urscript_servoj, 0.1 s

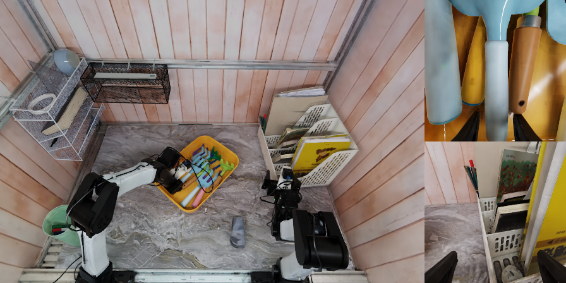R joints -4 91 12 71 4 0, 368 -344 126, 98 -15 -15, -15 -99 1, 89. L joints -28 115 75 -35 5 17, 365 92 22, 20 -20 -96, -71 -70 0, 38. Camera -82 -72 933, 61 1 -79, 1 -100 0
servoj([-0.0781, 1.5860, 0.2104, 1.2450, 0.0741, -0.0048]) # right
rq_move(0) # right
servoj([-0.4848, 2.0006, 1.3065, -0.6051, 0.0870, 0.2908]) # left
rq_move(147) # left

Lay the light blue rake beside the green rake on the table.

servoj([-0.4836, 2.0037, 1.2797, -0.5880, 0.0764, 0.2946]) # left
